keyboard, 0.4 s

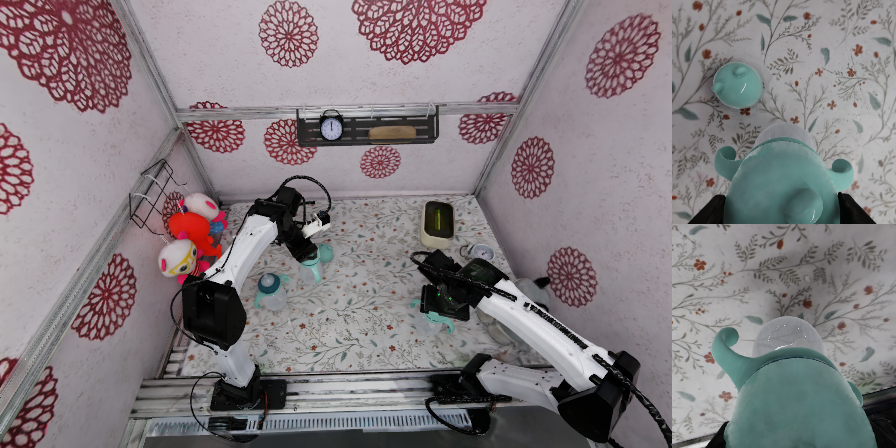R 263 726 310, 5 98 20, 97 -1 -23, 66. L -98 704 494, 34 92 22, 53 1 -85, 63. Camera 895, -1 76 64, 100 2 0

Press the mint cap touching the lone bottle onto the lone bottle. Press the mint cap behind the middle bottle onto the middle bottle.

R> d2 f13 s2 x11 L> f15 s2 x7
